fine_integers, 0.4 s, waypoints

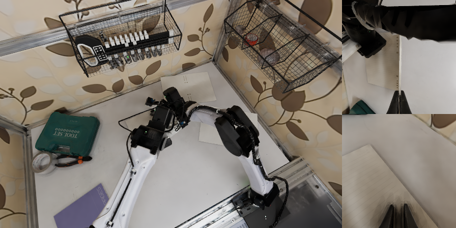R 550 -61 16, 47 63 -61, 81 -58 3, 13. L 383 -37 141, 34 -17 -93, -94 -6 -33, 2. Camera 170 16 766, 40 -19 -90, -43 -90 1
55034,-6110,1574,-22406,-11668,-11141,1272,38272,-3720,14078,-21376,20684,-5554,208

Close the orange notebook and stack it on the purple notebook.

53891,-6713,-464,-22881,-11506,-10188,1165,38148,-3382,13876,-21689,20768,-5236,0
